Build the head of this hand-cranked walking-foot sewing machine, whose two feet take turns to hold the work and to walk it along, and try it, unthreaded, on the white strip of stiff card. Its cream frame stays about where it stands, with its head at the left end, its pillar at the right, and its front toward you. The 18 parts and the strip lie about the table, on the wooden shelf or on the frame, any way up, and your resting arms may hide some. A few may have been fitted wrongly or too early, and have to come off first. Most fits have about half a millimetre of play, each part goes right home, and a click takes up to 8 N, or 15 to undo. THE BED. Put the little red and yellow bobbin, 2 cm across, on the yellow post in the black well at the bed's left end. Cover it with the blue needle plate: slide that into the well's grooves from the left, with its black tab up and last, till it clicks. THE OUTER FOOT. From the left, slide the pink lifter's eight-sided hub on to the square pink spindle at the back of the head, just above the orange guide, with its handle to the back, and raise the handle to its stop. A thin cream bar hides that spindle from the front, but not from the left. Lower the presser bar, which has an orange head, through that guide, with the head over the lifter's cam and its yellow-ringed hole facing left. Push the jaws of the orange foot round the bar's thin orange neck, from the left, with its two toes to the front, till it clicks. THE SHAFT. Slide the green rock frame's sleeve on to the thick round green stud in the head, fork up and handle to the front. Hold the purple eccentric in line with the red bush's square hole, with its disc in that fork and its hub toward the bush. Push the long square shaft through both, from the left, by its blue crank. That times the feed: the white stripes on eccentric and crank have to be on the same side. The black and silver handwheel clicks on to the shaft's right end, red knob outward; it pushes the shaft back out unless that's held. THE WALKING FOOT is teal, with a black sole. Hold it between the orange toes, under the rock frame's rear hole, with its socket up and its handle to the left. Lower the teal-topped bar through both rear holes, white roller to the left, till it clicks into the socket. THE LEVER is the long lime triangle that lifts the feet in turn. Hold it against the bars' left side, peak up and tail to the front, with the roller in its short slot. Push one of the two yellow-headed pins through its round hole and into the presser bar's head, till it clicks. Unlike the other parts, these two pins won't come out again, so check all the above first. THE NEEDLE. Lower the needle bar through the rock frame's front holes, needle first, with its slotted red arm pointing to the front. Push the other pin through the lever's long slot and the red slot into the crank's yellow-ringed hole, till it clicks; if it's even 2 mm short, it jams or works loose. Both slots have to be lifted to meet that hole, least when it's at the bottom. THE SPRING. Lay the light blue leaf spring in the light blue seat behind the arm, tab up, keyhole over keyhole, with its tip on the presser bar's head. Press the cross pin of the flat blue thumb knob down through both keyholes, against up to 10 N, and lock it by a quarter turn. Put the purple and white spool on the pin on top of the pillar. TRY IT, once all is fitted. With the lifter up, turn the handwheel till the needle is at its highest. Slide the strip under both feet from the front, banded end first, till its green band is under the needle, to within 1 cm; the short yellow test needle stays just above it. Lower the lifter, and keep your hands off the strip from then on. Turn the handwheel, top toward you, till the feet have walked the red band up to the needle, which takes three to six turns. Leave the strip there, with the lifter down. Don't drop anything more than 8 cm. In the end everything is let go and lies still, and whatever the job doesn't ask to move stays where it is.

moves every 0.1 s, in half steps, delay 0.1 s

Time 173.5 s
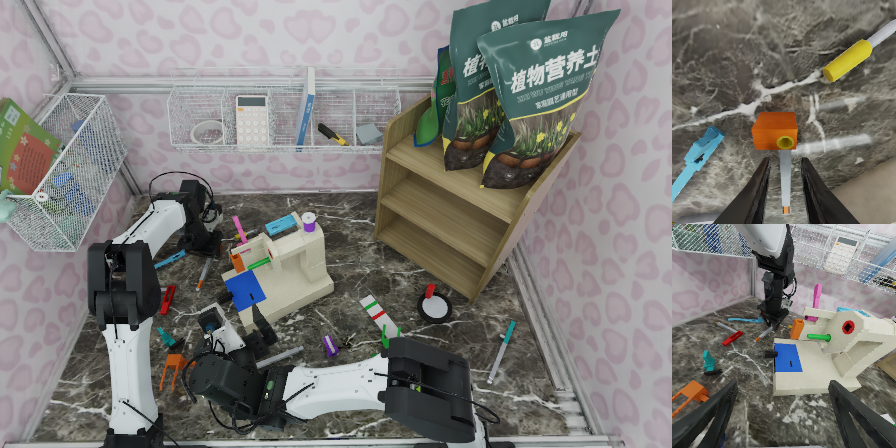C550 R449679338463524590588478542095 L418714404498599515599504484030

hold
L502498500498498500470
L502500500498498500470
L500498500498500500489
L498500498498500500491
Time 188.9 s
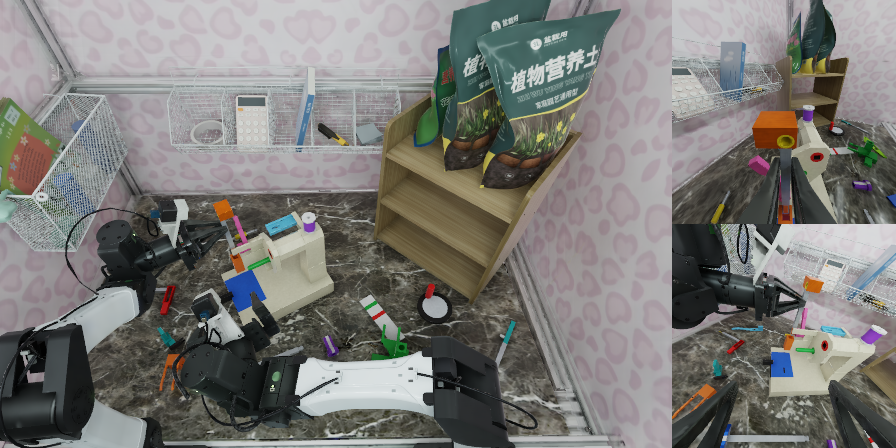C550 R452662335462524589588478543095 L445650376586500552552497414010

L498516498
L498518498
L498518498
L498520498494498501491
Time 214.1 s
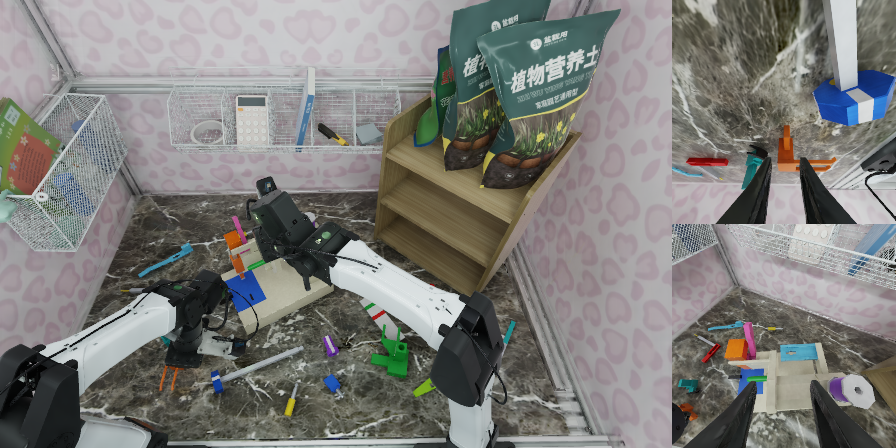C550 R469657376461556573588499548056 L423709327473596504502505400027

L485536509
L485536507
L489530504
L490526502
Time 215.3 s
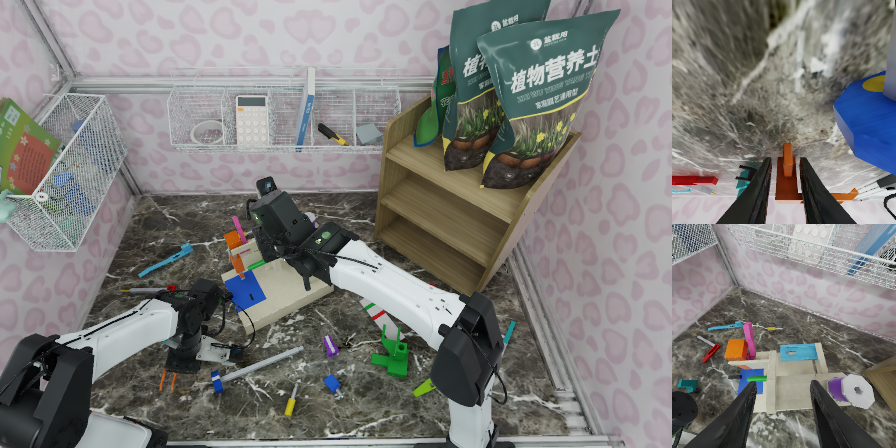C550 R469657376461556573588499548056 L420717327473596504501504400027

L493510495
L495508497
L498504498
hold
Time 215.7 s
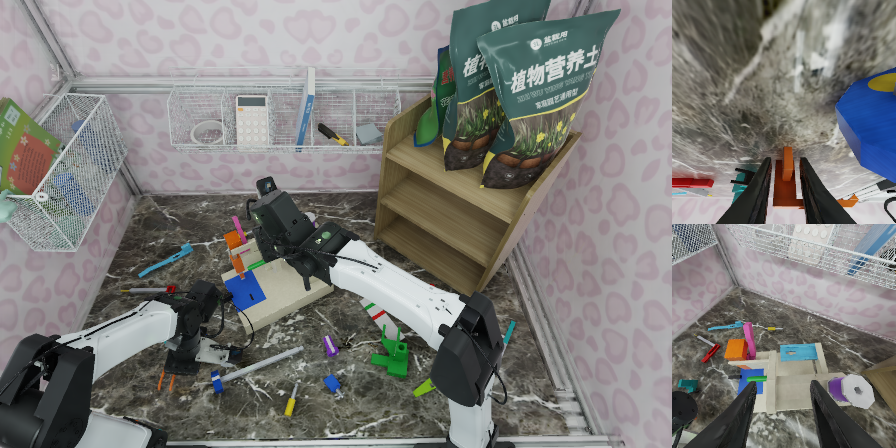C550 R469657376461556573588499548056 L419718327473596503502504400027

hold
hold
hold
L500500500500500500472
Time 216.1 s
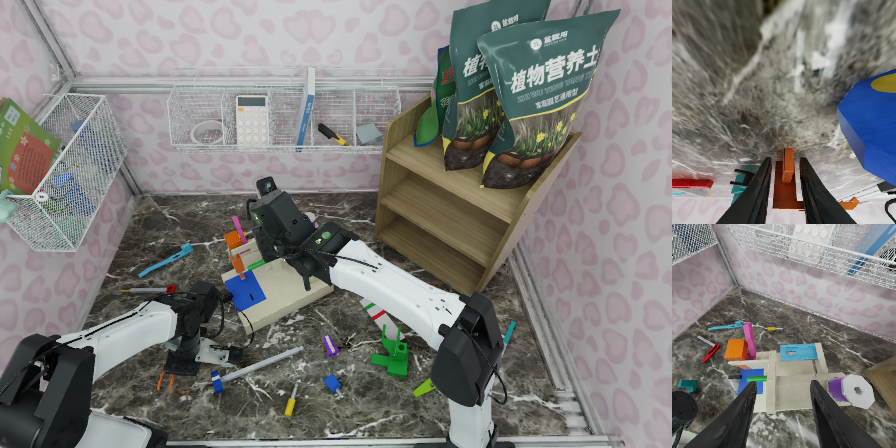C550 R469657376461556573588499548056 L419718327473596504502504400027

L500500500500500500472
L500500500498500500490
L500500498498500500493
L500498500498500500493
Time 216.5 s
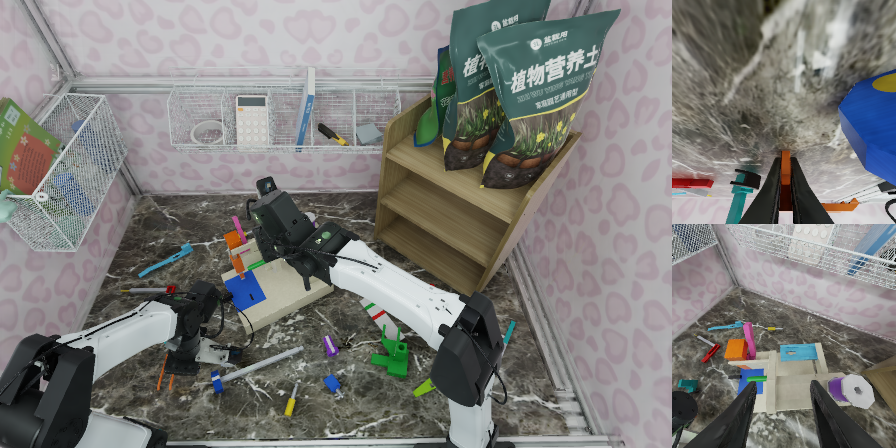C550 R469657376461556573588499548056 L419718327473596504502504400008

L500498500498500500493
hold
hold
hold
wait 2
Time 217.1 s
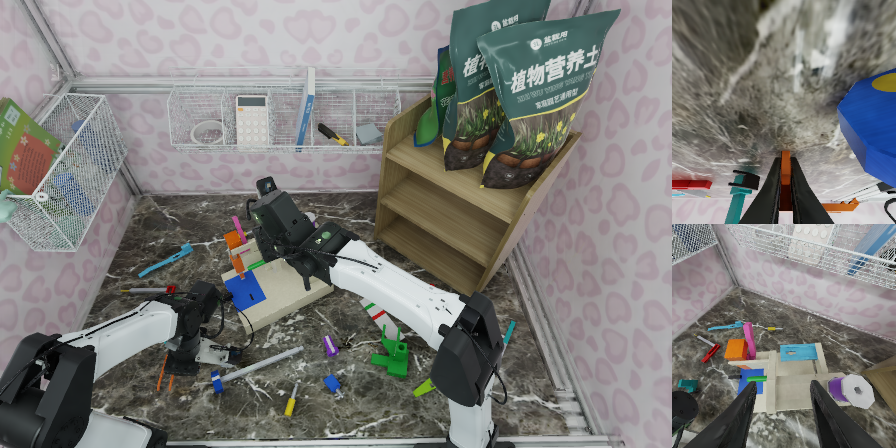C550 R469657376461556573588499548056 L419719326473596503502504400008

hold
hold
hold
hold
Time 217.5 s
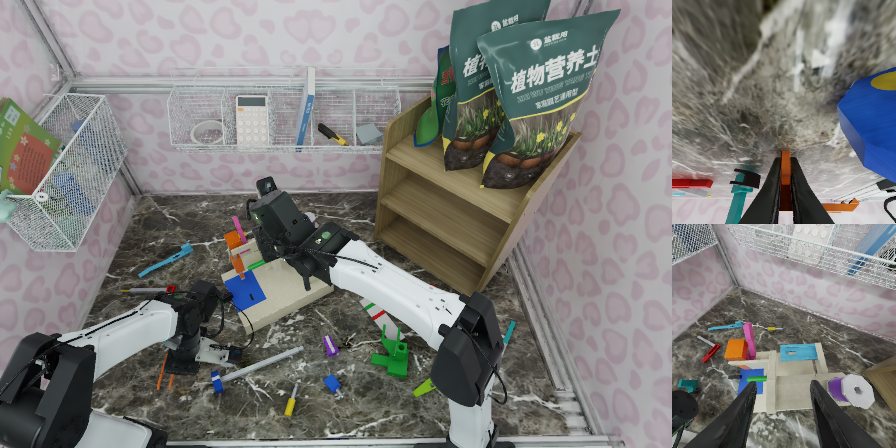C550 R469657376461556573588499548056 L419718327473596503502504400008

hold
L497486492498498502493
L495472485494498503493
L497448492503492504493
L498430502513488502493
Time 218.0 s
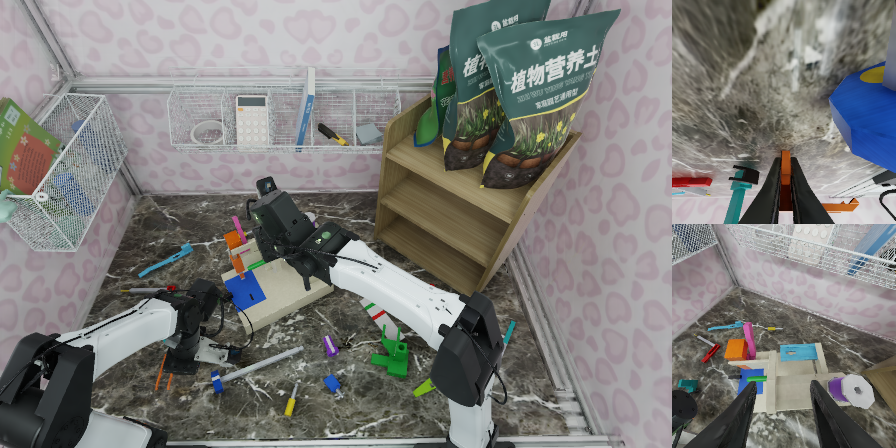C550 R469657376461556573588499548056 L418716326472596501502502400008

L501438514527478501493
L501458518535472502493
L501478516537466501493
L502484520539462501493
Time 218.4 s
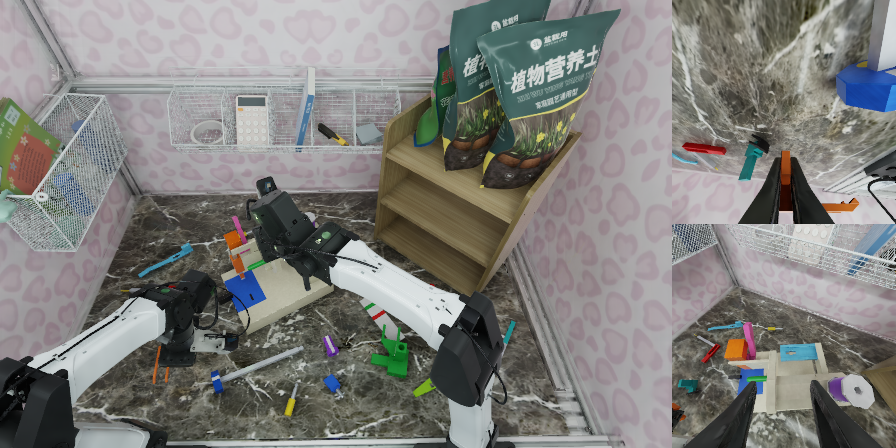C550 R469657376461556573588499548056 L419708329472595510512514402008

L502488524542460498493
L503488526544458498493
L503486530546458496493
L502484534548458495493
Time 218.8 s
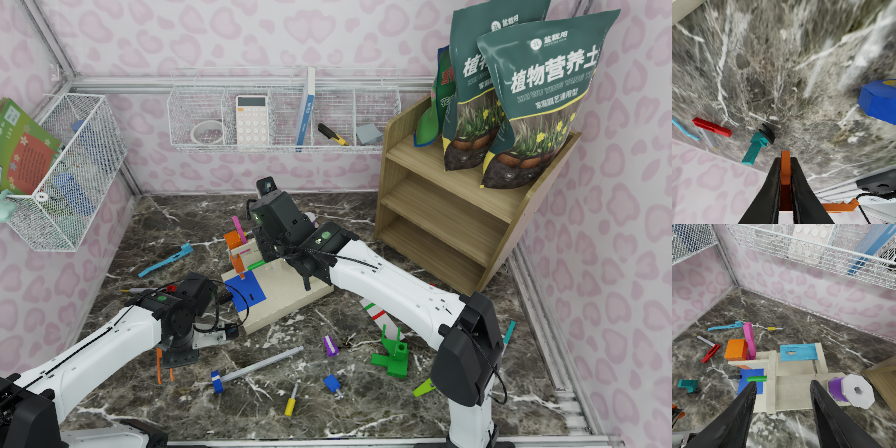C550 R469657376461556573588499548056 L419705332469593520528529408008

L503482540550456493493
L504480542550456493493
L502478546552456493493
L502476546551458491493
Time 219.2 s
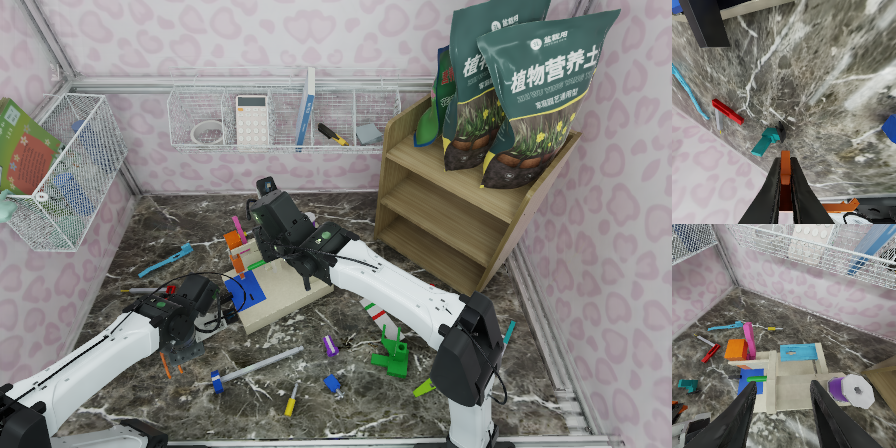C550 R469657376461556573588499548056 L419703336466589531545544422008

L501476549553458490493
L499474551555458490493
L497474551555458488493
L495474552555458488493
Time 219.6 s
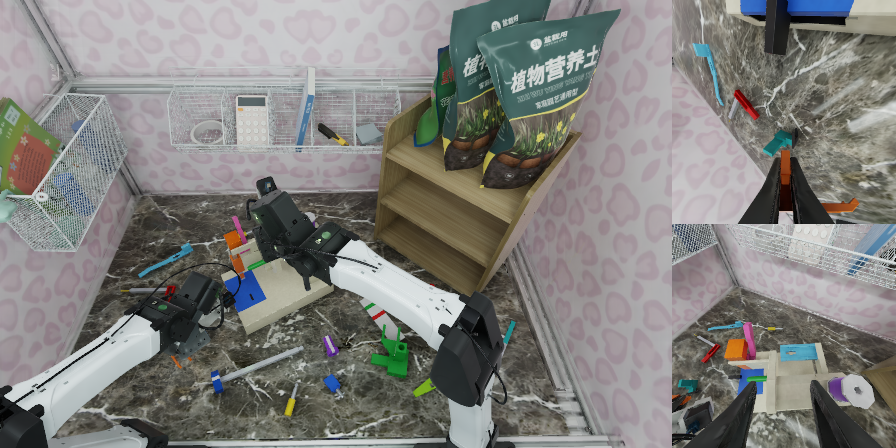C550 R469657376461556573588499548056 L419700343462583541559556442008

L495472550556458486493
L493472550556458486493
L491472548558460485493
L490472547558460485493
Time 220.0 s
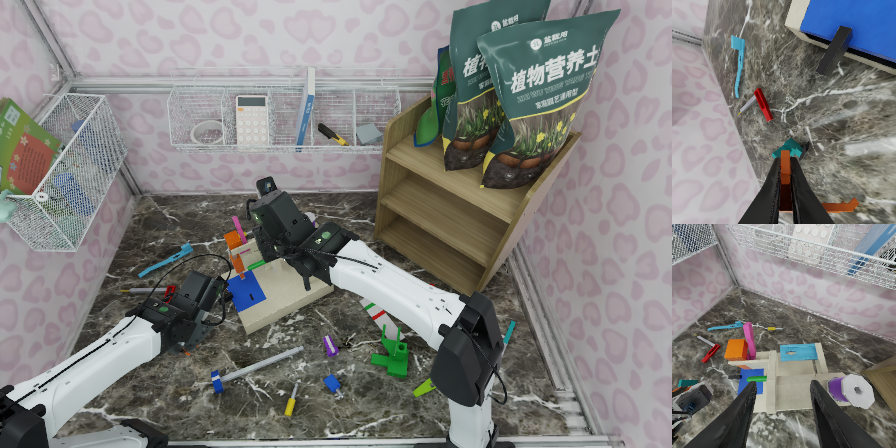C550 R469657376461556573588499548056 L418697349457576549571562466008

L488472545558460485493
L486470545560460483493
L486472543560460483493
L485474541560460483493
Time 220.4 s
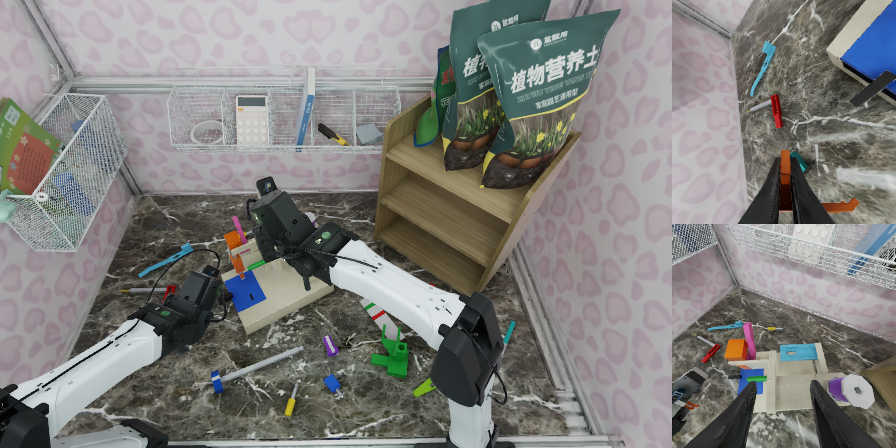C550 R469657376461556573588499548056 L416695354453568556578562491008

L485476539562460483493
L484478535561460481493
L484478533561460481493
L484476533563460478493
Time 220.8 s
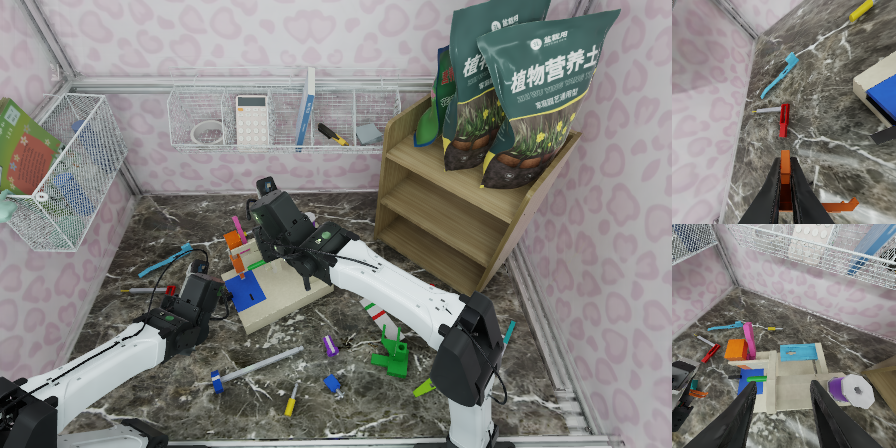C550 R469657376461556573588499548056 L413694358447559561581556516008

L485478531563462478493
L485482527563462478493
L488484525561464479493
L490486522561466479493
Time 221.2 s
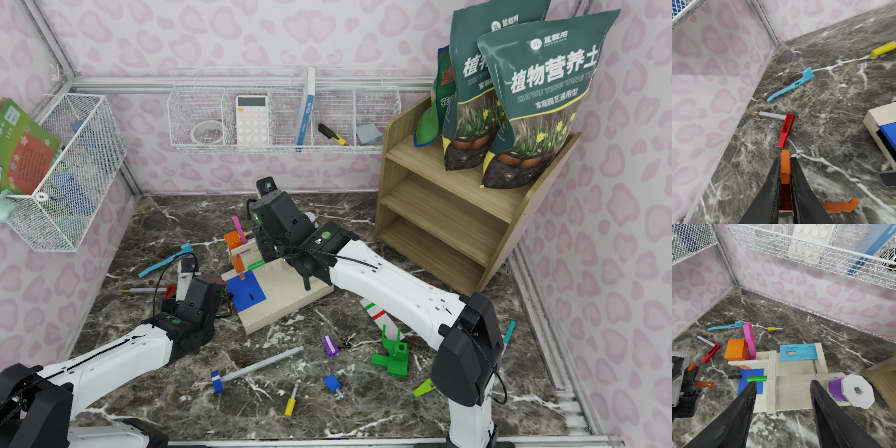C550 R469657376461556573588499548056 L411693361441550564581544540008

L493488520557470479493
L495490517555472480493
L497490515550474483493
L498490513546476483493
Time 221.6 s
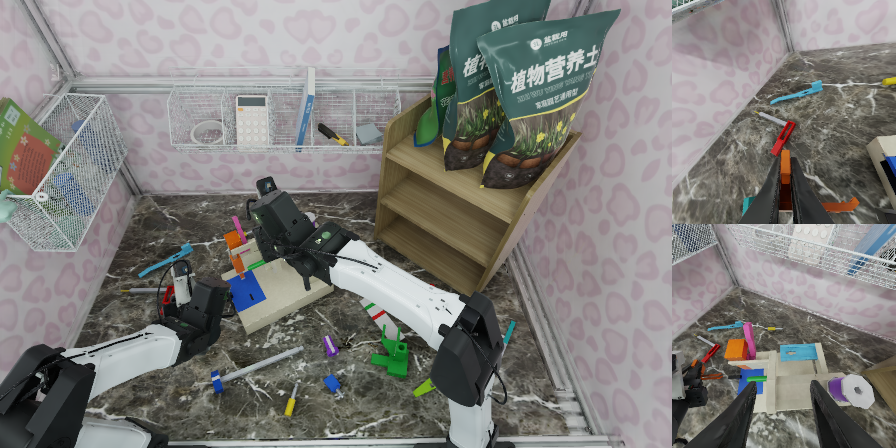C550 R469657376461556573588499548056 L409695364436543564577529557008

L499490508542480486493
L501492506540482486493
L501494504537484489493
L501492504537486489493
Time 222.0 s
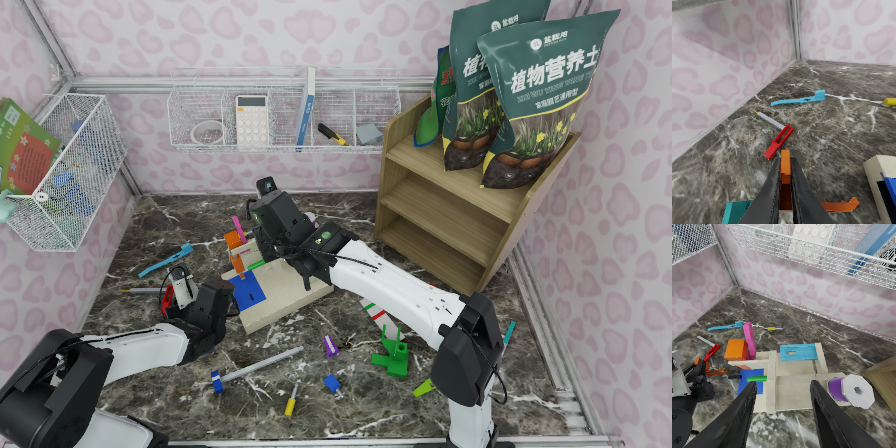C550 R469657376461556573588499548056 L409696365434539564574519565008

L501492504535486490493
L503492504537486489493
L505496503534486488493
L504502501534488488493
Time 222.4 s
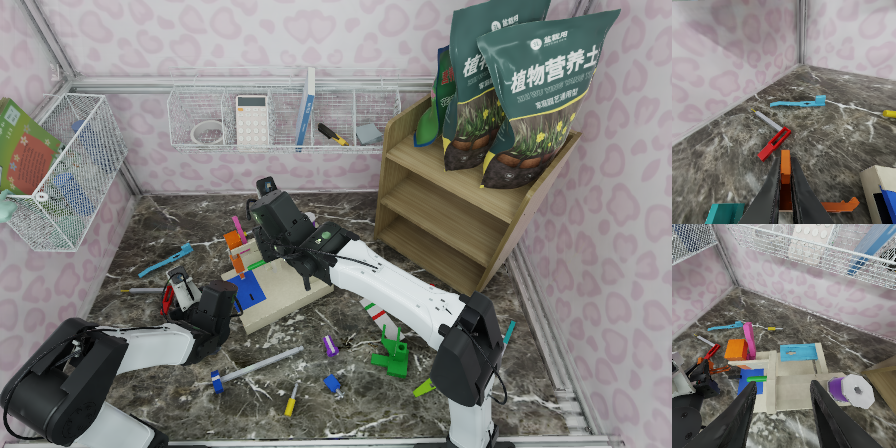C550 R469657376461556573588499548056 L409697366432535564571509570008

L502508500529490491493
L502512500525492493493
L502506500521494494493
L502502498519494494493
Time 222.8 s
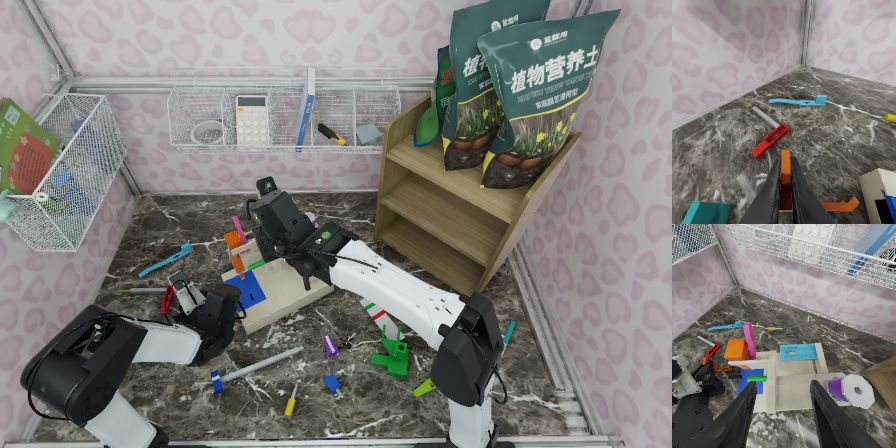C550 R469657376461556573588499548056 L409701367431533564569503573008

L501498494516496497493
L501502492514496499493
L500506490510496500493
L500508490508496501493
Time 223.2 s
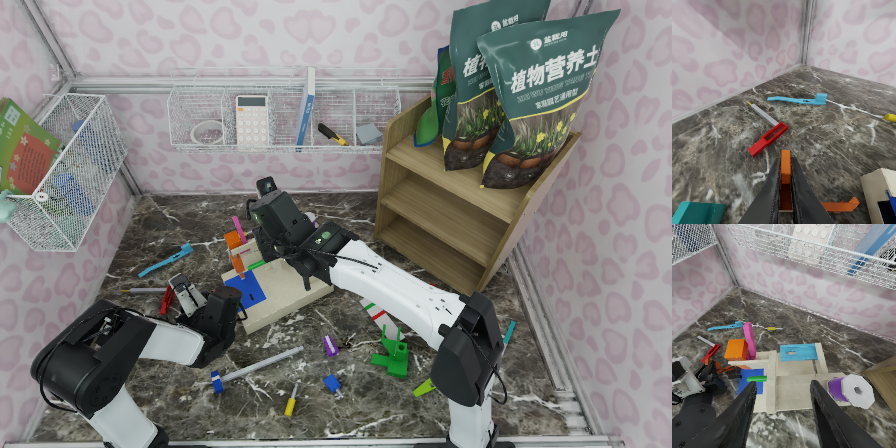C550 R469657376461556573588499548056 L409703367431532564568501573008

L501500492510496500493
L499496492512496500493
L501492494512496500493
L501490492512496500493
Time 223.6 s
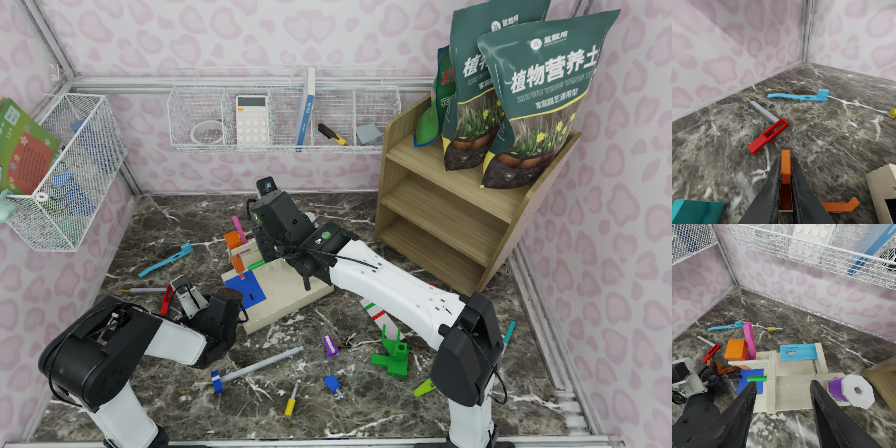C550 R469657376461556573588499548056 L409705366430533564568503573008

L499490492512496500493
L499490492512496500493
L499490494510496498493
L500492498508498499493
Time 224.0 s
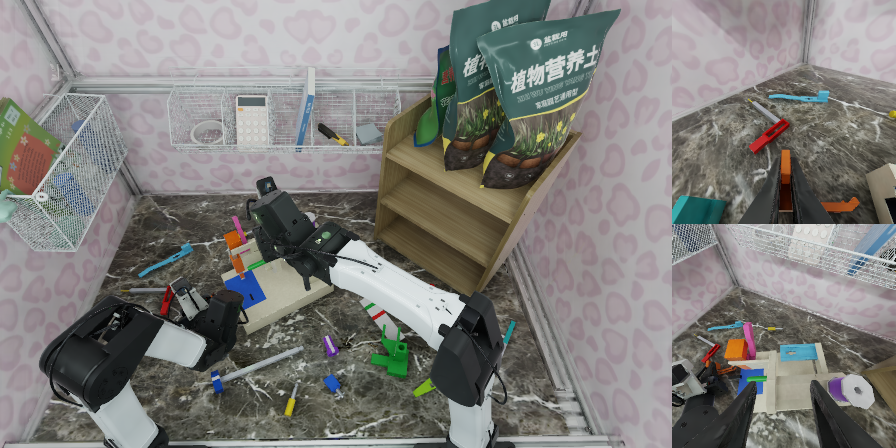C550 R469657376461556573588499548056 L409705366430531564568501574008

L500494500
hold
hold
hold
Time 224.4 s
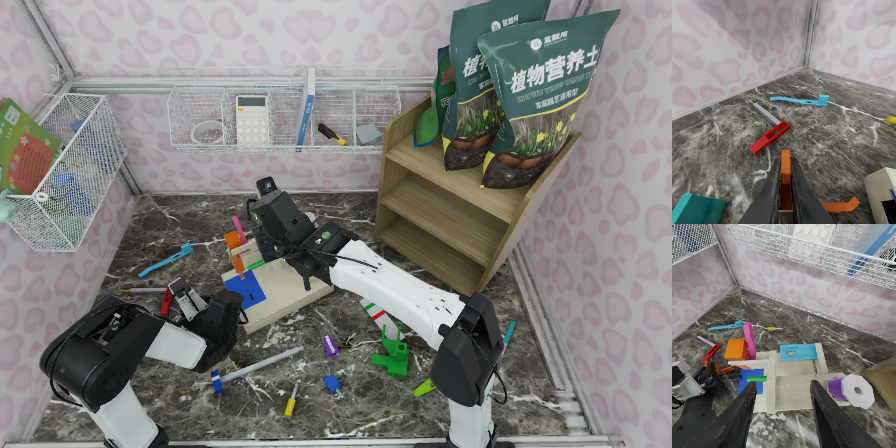C550 R469657376461556573588499548056 L409704365429529564567498574008

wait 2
L502506502502500500493
L503512504504500497493
L503518504502500498493
L500520500498500500493
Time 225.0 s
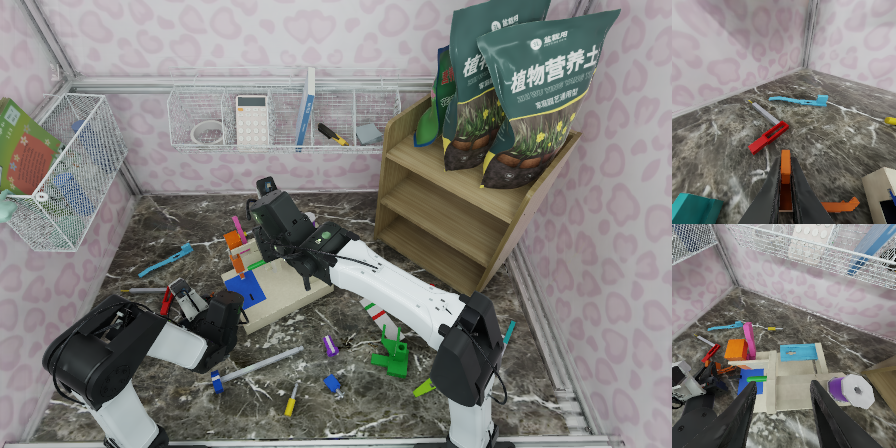C550 R469657376461556573588499548056 L409704366430529565567498574008

L500520498
L498516498
L500510500
L500506500
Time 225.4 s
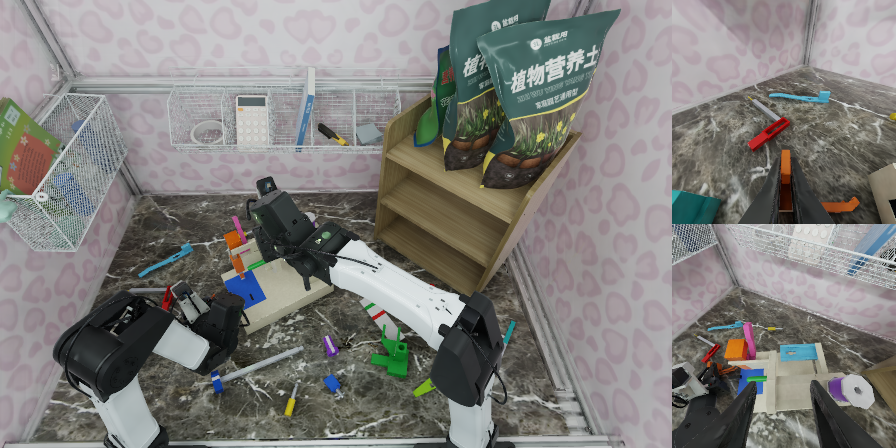C550 R469657376461556573588499548056 L409706365429529564567498574008

L500508500
L500508500
L500508500
L500508500
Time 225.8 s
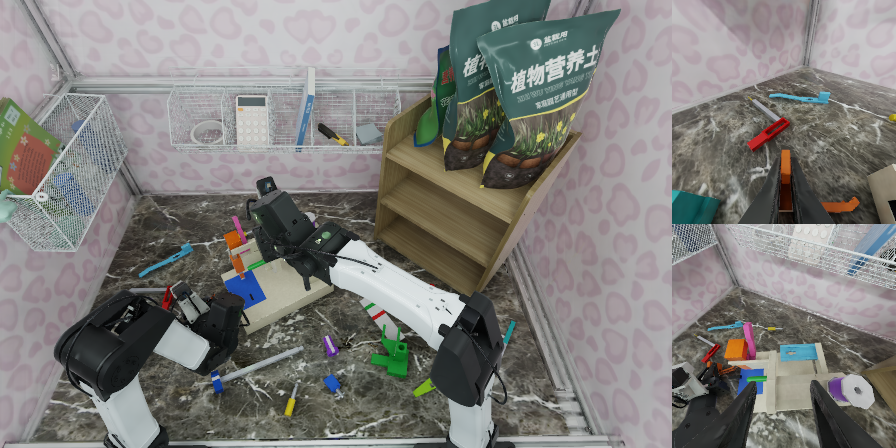C550 R469657376461556573588499548056 L409706365429529565567497574008

L500508500
L500508500
L500508500
L500500500500500500493
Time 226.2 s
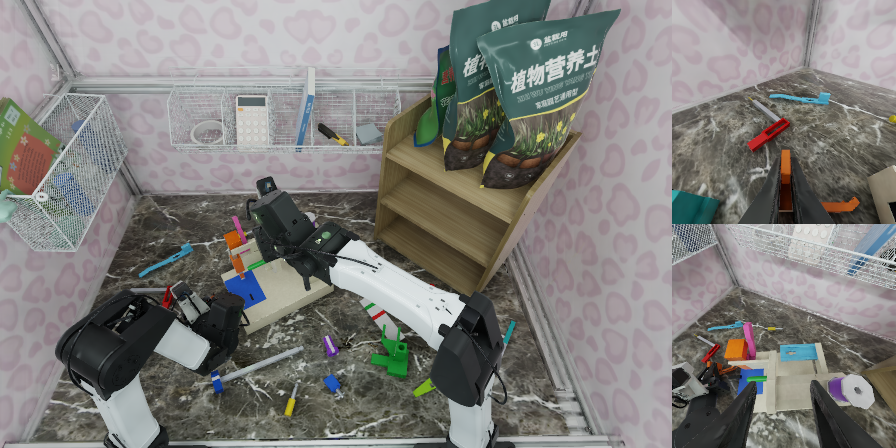C550 R469657376461556573588499548056 L409706366429528564566497575008

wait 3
L500500500500500500528
L500500500500500500528
L500500500500500500520
hold
hold
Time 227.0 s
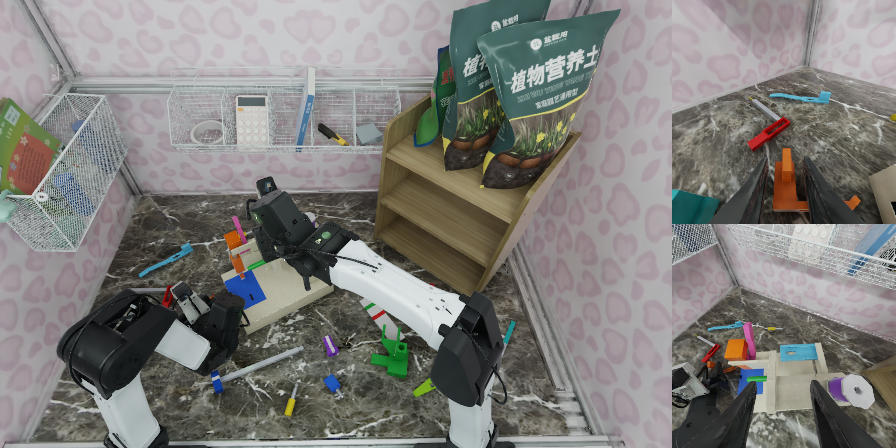C550 R469657376461556573588499548056 L409707365429528564566497575034

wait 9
L505502471491498506500
L512506443481496510500
L518498430470496505500
L516488430464496503500
L503480451460496493500
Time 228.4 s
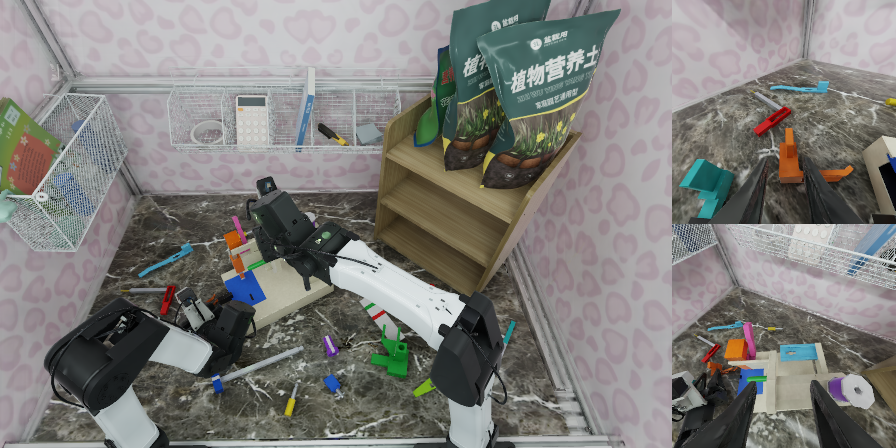C550 R469657376461556573588499548056 L413707360430533564568503573034

L495484462456498484500
L486490470451498478500
L485492476451496475500
L488494480452496470494
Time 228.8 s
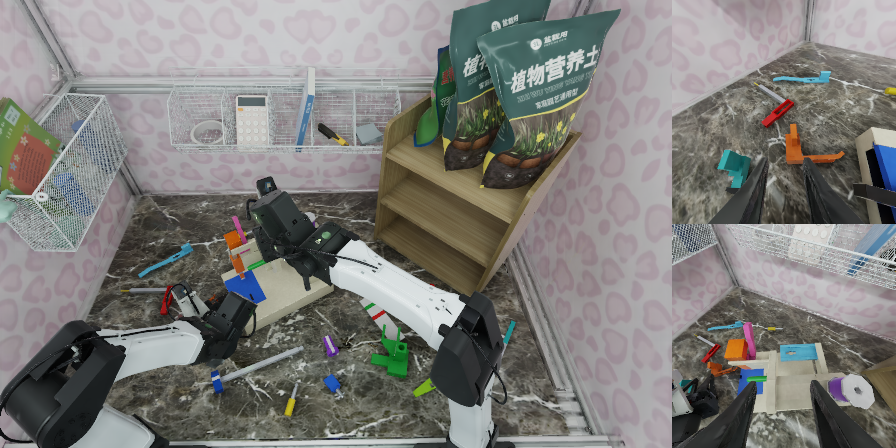C550 R469657376461556573588499548056 L414702357434550557568507573034

L492494481455498468494
L497496484457498465500
L502496487459498463500
L509496496461500463500
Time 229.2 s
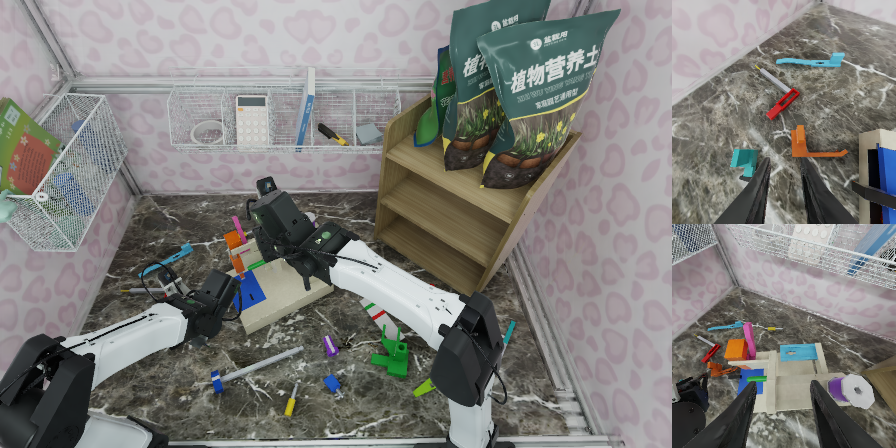C550 R469657376461556573588499548056 L412700357443570544567508574029

L510498498462500460500
L513498502462502460500
L513500504460504461500
L517498505458508461500
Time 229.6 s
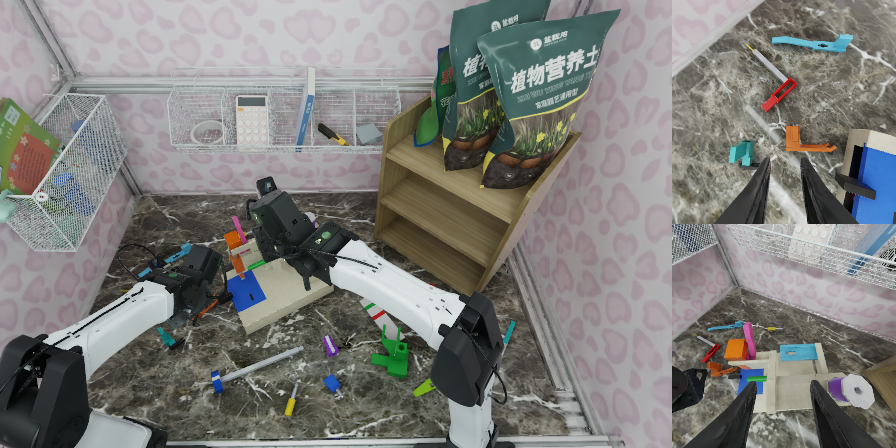C550 R469657376461556573588499548056 L412698359458585532566504575029

L517494503458508461500
L514490499458510461500
L511490496457510463500
L509492492455510464500
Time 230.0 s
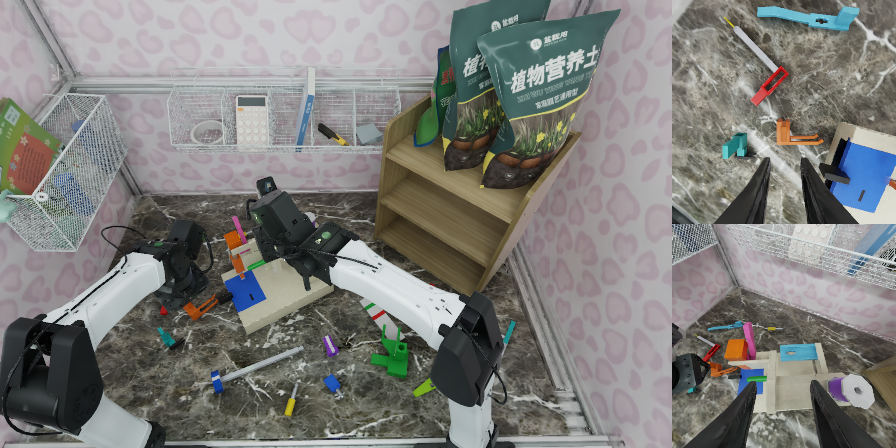C550 R469657376461556573588499548056 L413696363476595518567503574029

L508496490455510464500
L503500485455506464500
L499502482455504464500
L493506483456502461500
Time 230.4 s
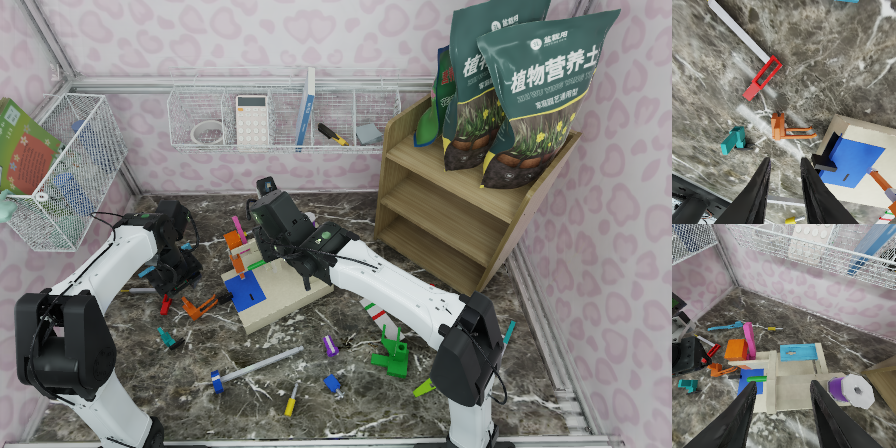C550 R469657376461556573588499548056 L412696366493600501569504573029

L491508485458500461500
L490510488468500467500
L494508489475500476500
L498504490483500483500
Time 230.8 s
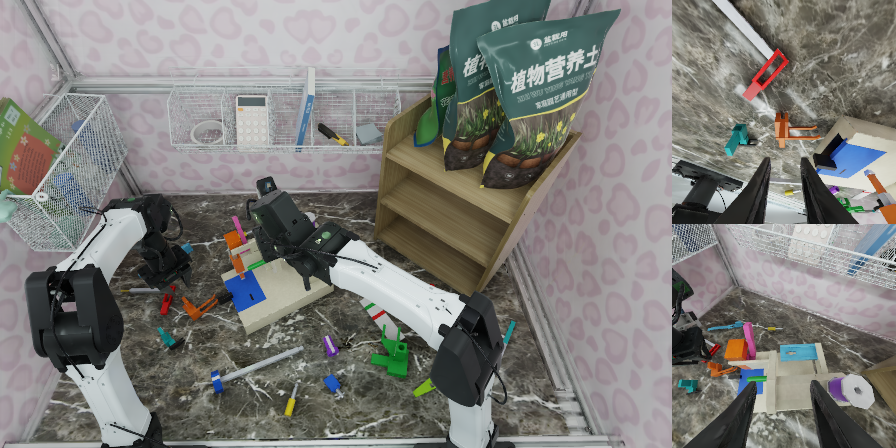C550 R469657376461556573588499548056 L409698367508599486567505574029

L497500494485500486500
L491502498488498488500
L489504498488498488500
L489506498488498488500
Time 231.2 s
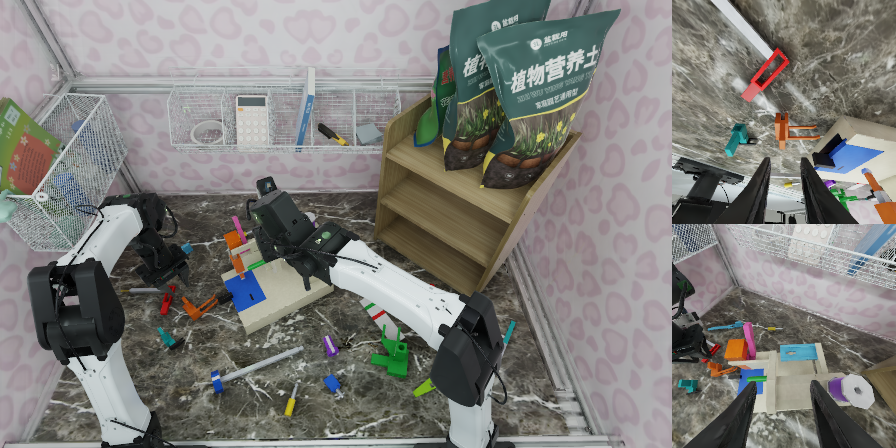C550 R469657376461556573588499548056 L407699368513598483567504574029

L495504497488500492500
L499502494491500494500
L502500489491500494500
L502500489491500494500
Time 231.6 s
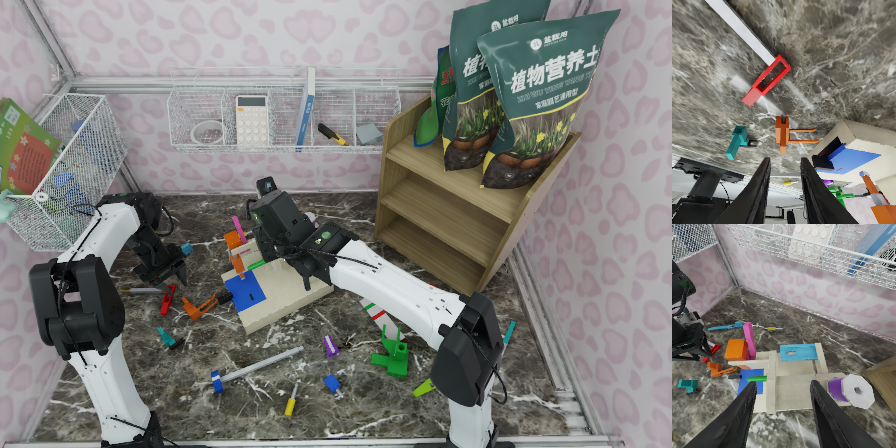C550 R469657376461556573588499548056 L406700369515597481567504575029

L500500490491500496500
L501500492491500496500
L501502492493500495500
L501500494
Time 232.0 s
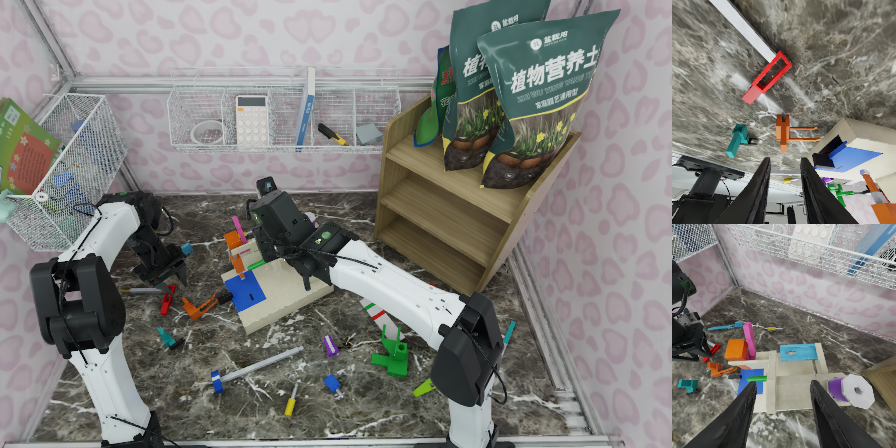C550 R469657376461556573588499548056 L406700369517596479567504574029

L501500494
hold
hold
hold
